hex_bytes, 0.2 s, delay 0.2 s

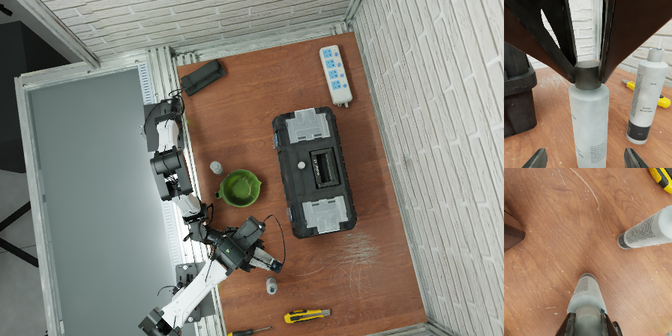R 14 1172 -124, 42 88 -21, -42 -2 -91, 20. L -24 1234 -109, 95 0 -32, -32 1 -95, 61. Camera 1332, -1 99 13, 100 1 0

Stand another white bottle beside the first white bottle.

8027FF7F9800800800FFF8008008008008008005D7
